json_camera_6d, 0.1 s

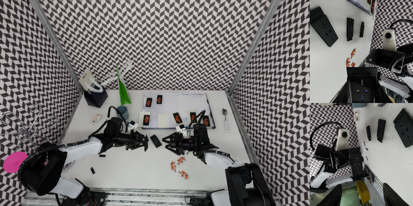R 59 207 795, -94 5 35, 27 72 64, 61. L -52 204 813, 93 21 31, 37 -67 -65, 38. Camera 881, -2 -64 -77
{"right": {"position": [0.059, 0.207, 0.795], "rotation": [0.216, -0.693, 0.688, 0.274, 0.719, 0.639], "gripper": 0.061}, "left": {"position": [-0.052, 0.204, 0.813], "rotation": [-0.069, -0.715, 0.696, 0.372, -0.666, -0.647], "gripper": 0.038}}

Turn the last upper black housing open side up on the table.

{"right": {"position": [0.078, 0.234, 0.807], "rotation": [0.330, -0.608, 0.722, 0.456, 0.772, 0.442], "gripper": 0.061}, "left": {"position": [-0.061, 0.228, 0.824], "rotation": [-0.166, -0.673, 0.721, 0.586, -0.655, -0.477], "gripper": 0.034}}
